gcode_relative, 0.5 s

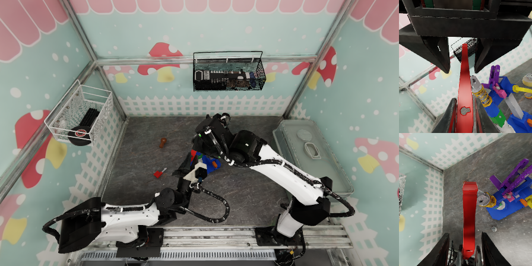R 267 47 348, 61 43 -67, -4 -82 -57, 40. L 232 72 302, 95 -22 22, -7 -84 -54, 21. Camera -115 47 883, 63 -1 -78, -1 -100 0

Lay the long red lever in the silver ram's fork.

T1 G91 G1 X1.8 Y0.0 Z-2.8 A-0.2 B0.1 C-0.1 S40.3
T2 G91 G1 X0.0 Y0.0 Z0.0 A0.0 B0.0 C0.0 S6.7
